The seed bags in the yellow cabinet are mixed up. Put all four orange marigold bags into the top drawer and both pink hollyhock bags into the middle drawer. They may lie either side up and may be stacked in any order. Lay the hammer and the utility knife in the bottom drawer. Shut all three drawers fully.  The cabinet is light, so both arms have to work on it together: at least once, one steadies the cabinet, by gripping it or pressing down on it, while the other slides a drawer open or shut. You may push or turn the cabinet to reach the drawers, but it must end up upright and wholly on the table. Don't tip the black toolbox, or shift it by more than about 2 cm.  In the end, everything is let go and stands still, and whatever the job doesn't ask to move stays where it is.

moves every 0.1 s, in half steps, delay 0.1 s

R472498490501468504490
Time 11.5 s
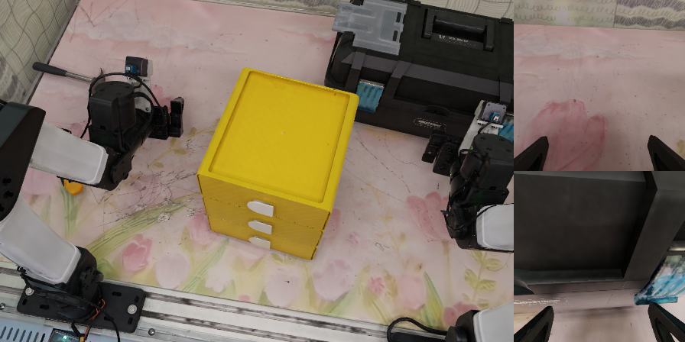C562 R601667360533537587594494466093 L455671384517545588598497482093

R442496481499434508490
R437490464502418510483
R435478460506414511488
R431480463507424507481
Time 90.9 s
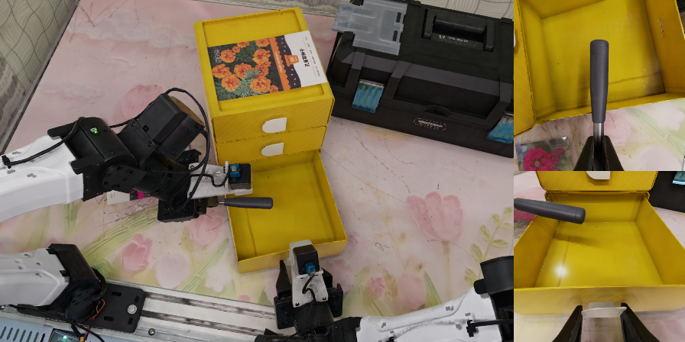C562 R519675302482543589598500520038 L489661324547587513499515401010

L638470538503532479490
L595474521503522479490
L562476508501516482490
L541476502501512484490
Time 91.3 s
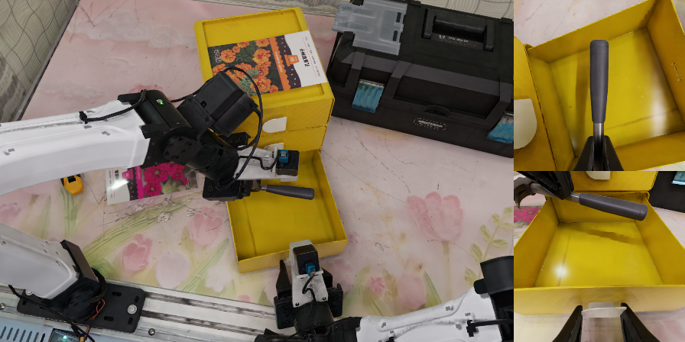C562 R519675302482543589598500520038 L504661329549587508489515402010

L536476500501510484490
L536476500501510484490
L536476500499508484490
L533480501500508486490
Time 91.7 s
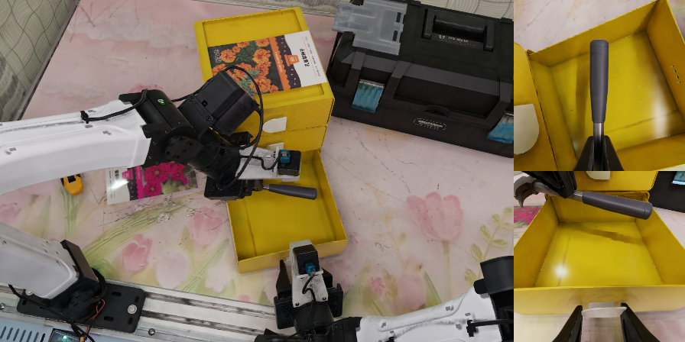C562 R519675302482543589598500520038 L505660330551586507487516402010

L524486500500504490490
L512494500499502494490
L504498499
hold
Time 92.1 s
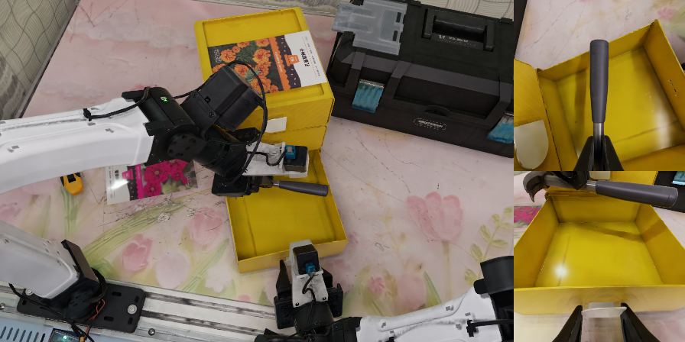C562 R519675302482542589598500520038 L509657330556582506485517403010

hold
hold
hold
L498502500
L498502500
L498502500
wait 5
L496502499
hold
L500516502502500498490
L505532505505498495490
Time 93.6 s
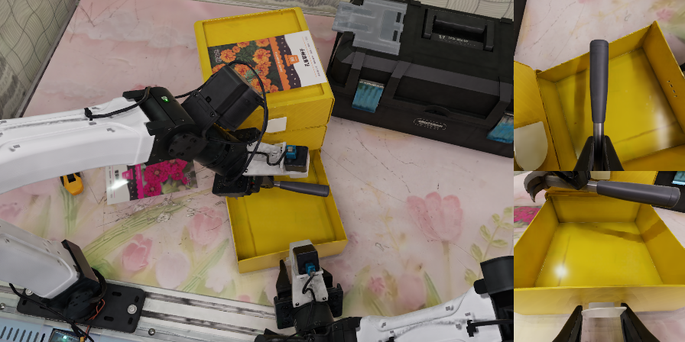C562 R519675302482542589598500520038 L509658330556582506485517403010

L505552505505498495490
L503568504
L501570506502494498490
L502566510504490497490
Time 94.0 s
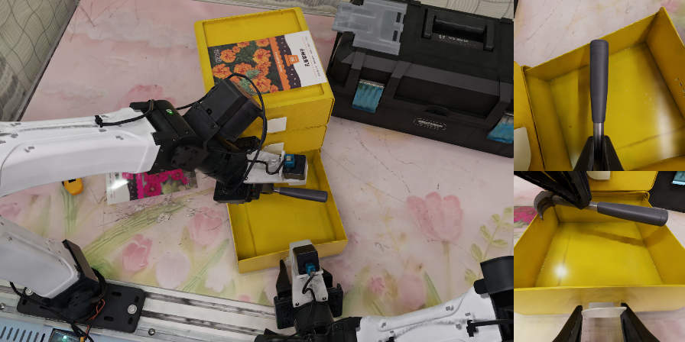C562 R519675302482542589598500520038 L509664329557582506485517403010

L502558510505482495490
L502554510506476497490
L498554502504476499490
L495558495502480502490
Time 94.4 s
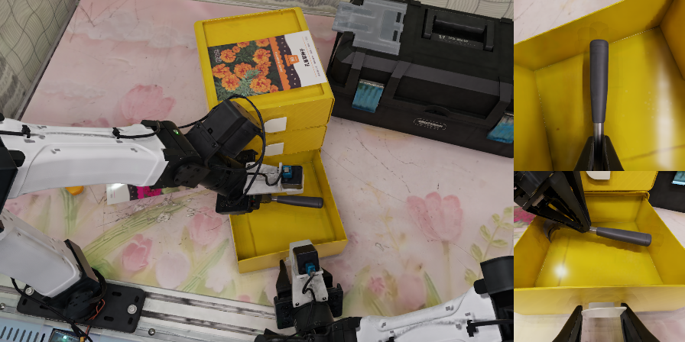C562 R519675302482542589598500520038 L509673330556582509492517402010

L493544497502486502490
L494528501502490502490
L490520502503492504490
L490516500502494502490
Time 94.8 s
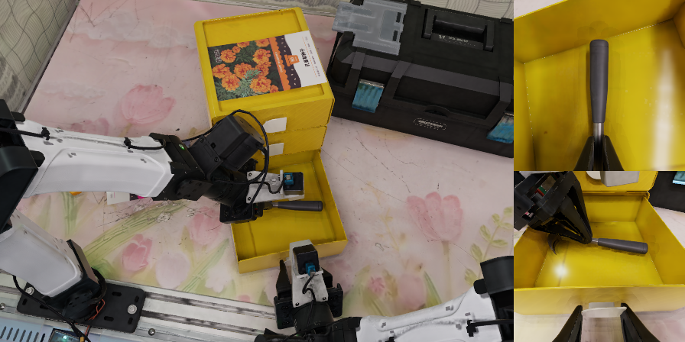C562 R519675302482543589598500520038 L509678329555582512498516401010

L490514500502496502518
L489516498502498502518
L489514498503498504516
L485518492499500506500
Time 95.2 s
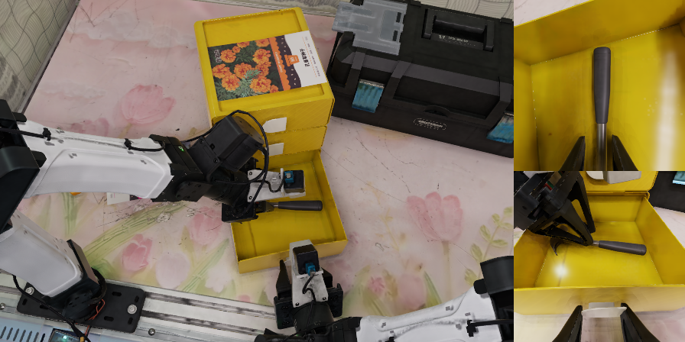C562 R519675302482543589598500520038 L510678330557581515500518402026

L482516491497500509500
L482516491497500509500
L482516491497500509500
L482516491495500509500
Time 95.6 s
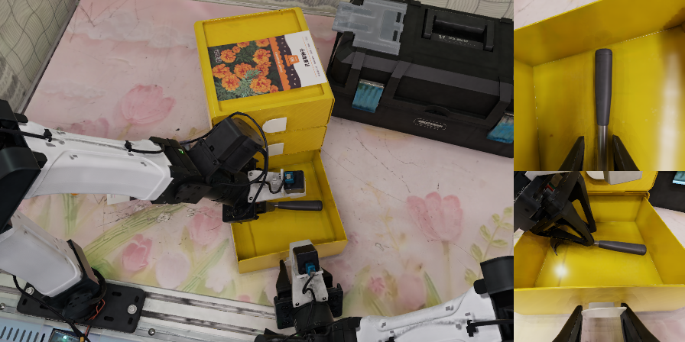C562 R519675302482543589598500520038 L510678330558580516500519402027

L484514490495500509500
L484514490495500509500
L485514492495500509500
L485514492495500509500
L484514490495500509500
L484514490495500509500
L484514490495500509500
L473476482493504509500
L461440474491506509500
L451408471491506509500
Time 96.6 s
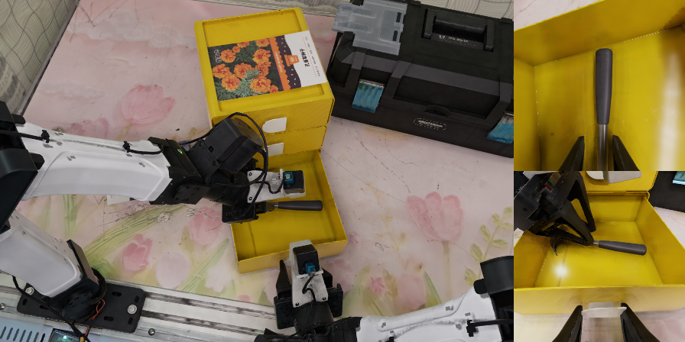C562 R519675302482543589598500520038 L509676330557580516501519402027

L449392474493504507500
L448384490494486499500
L439388498493470493500
L410422492487448494500
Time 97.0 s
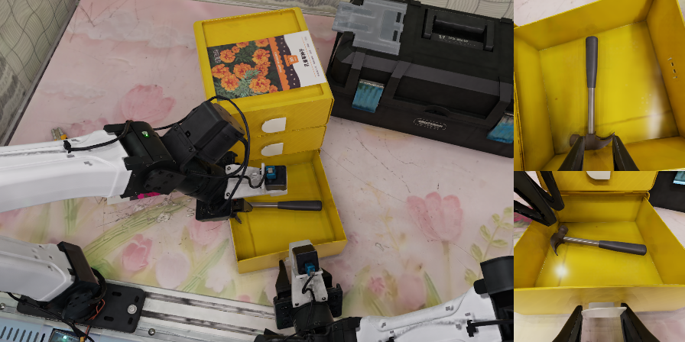C562 R519675302482543589598500520038 L499664324551585513501515401027

L389448488483430495500
L377470481481424497500
L371486476477422498500
L377488493479422497500
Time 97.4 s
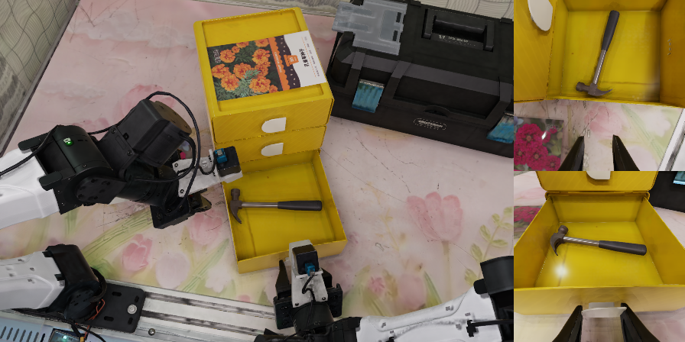C562 R519675302482543589598500520038 L483657322548585521526510404027

L384488511483420497500
L396486533483420497508
L406486546485420496508
L410484557485420496509
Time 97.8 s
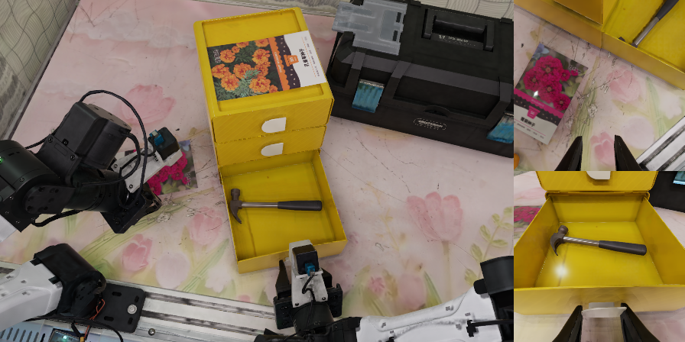C562 R519675302482543589598500520038 L459657322532589532568501427033

L416476566491422493505
L413472575493420493508
L409470577495418495506
L405472578495418497509
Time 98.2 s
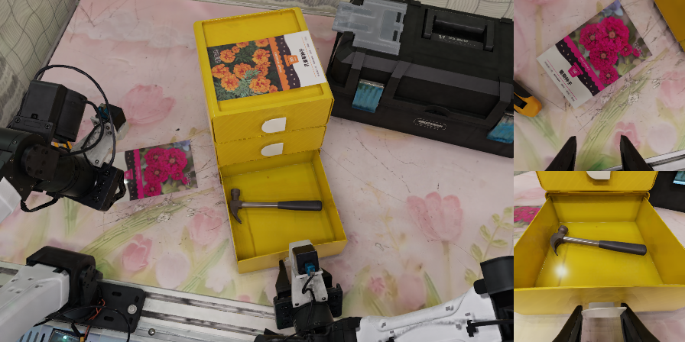C562 R519675302482543589598500520038 L442659329514594530594497466043

L401474579496416501506
L395478580494414503508
L391478580495412505505
L397478579499422506507
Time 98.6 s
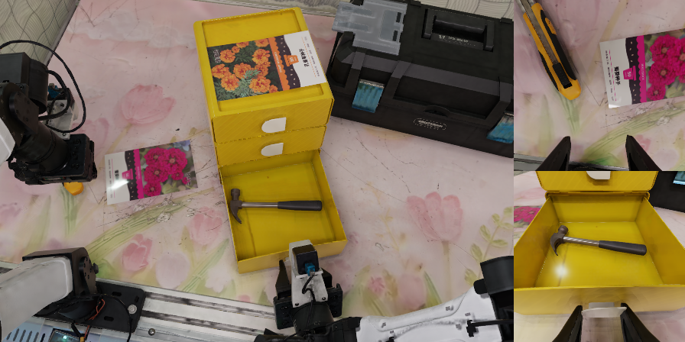C562 R519675302482543589598500520038 L426661336501598517599497511053

L405478578501432508505
L435478563507456507500
L460476551513474506500
L478474540517488505500
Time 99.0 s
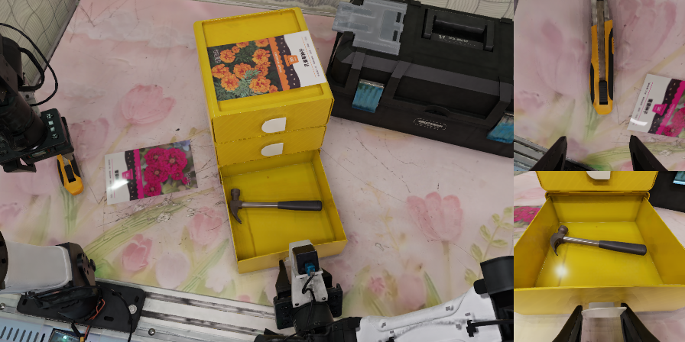C562 R519675302482543589598500520038 L414662342495600508592501540059

L484474537517492505500
L484474537517494505500
L484474537517494503500
L487476532515496504500
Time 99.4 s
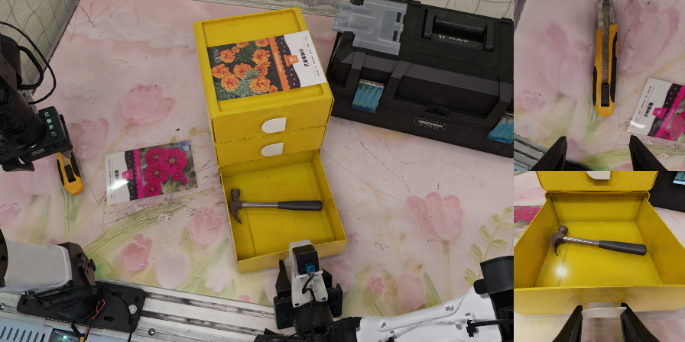C562 R519675302482543589598500520038 L414662342494599509591502542059

L492486524511498502500
L496494513
L499500504
hold
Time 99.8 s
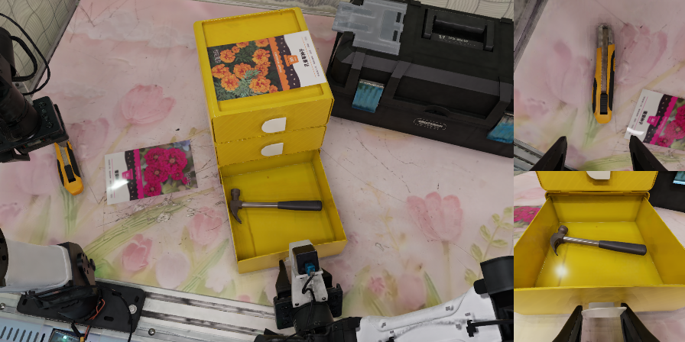C562 R519675302482543589598500520038 L412659346492599514590501544059

hold
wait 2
L499526518506502501500
L496554537511504502500
L498584537508506501500
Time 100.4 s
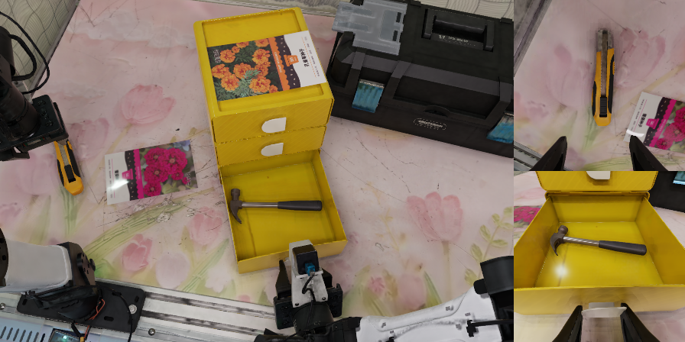C562 R519675302482543589598500520038 L411660348491598517590500544059

L501602528502508500500
L502590522500508500500
L501574520502506500500
L504566510500504500500
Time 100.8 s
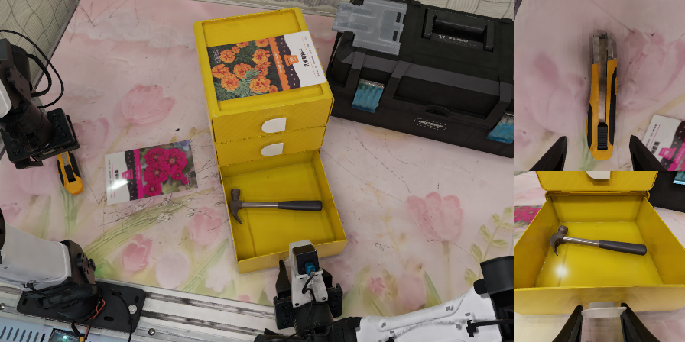C562 R519675302482543589598500520038 L411673351492598516590501543059

L506566497498504498500
L507550493496504499500
L507532493
L507516495
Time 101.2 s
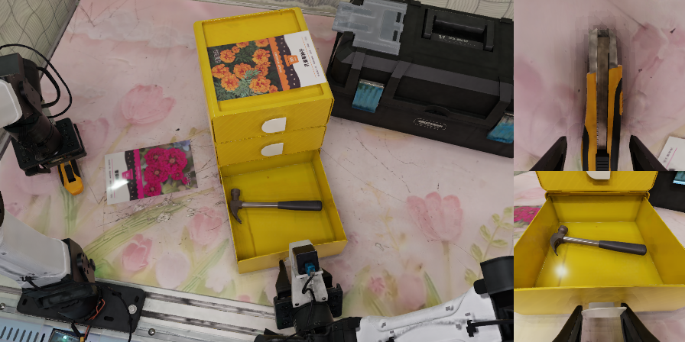C562 R519675302482543589598500520038 L411681352492598516590501543059

L507514491
L508514487495504497500
L510514486495504497500
L510512486495504497500
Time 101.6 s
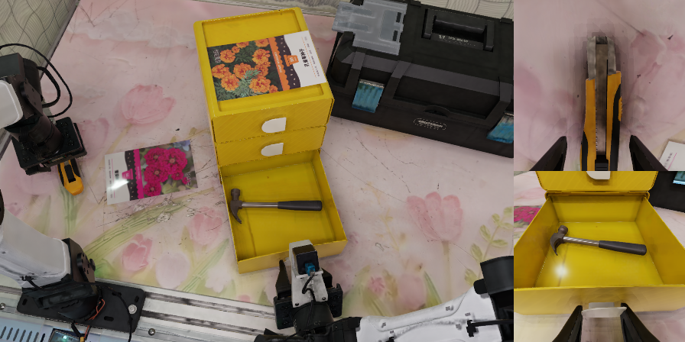C562 R519675302482543589598500520038 L410682353491598517591501542059

L507510491
L505504495
L502502500
hold
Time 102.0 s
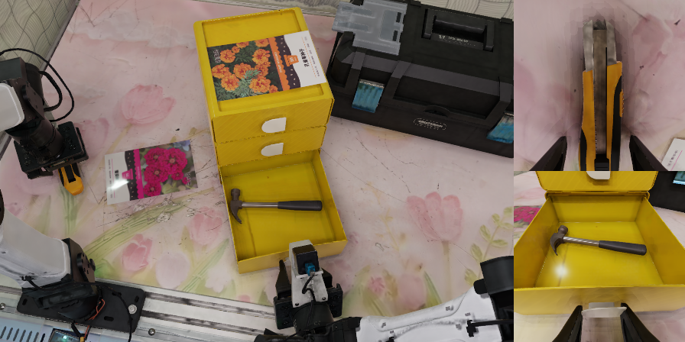C562 R519675302482543589598500520038 L411683351493599515591500541059

hold
hold
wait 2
L500500500500500500460
L500500500500500500460
